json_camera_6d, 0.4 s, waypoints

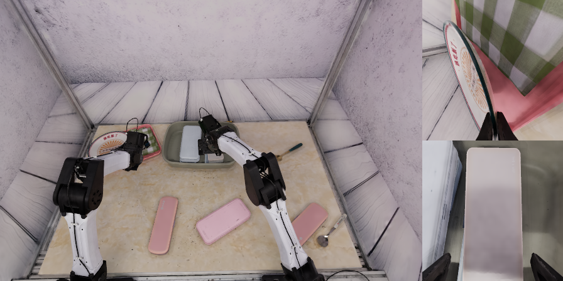R 15 36 1054, -2 19 98, 100 -7 3, 89. L -398 70 1032, -60 1 80, 42 85 31, 4. Camera 890, -1 -65 -76
{"right": {"position": [0.015, 0.036, 1.054], "rotation": [-0.076, -0.979, 0.189, 0.997, -0.071, 0.033], "gripper": 0.089}, "left": {"position": [-0.398, 0.070, 1.032], "rotation": [0.677, -0.521, 0.519, 0.422, 0.853, 0.307], "gripper": 0.004}}

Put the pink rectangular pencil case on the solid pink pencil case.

{"right": {"position": [0.018, 0.022, 1.027], "rotation": [-0.081, -0.973, 0.217, 0.996, -0.075, 0.039], "gripper": 0.089}, "left": {"position": [-0.389, 0.083, 0.963], "rotation": [0.668, -0.559, 0.491, 0.386, 0.825, 0.414], "gripper": 0.000}}
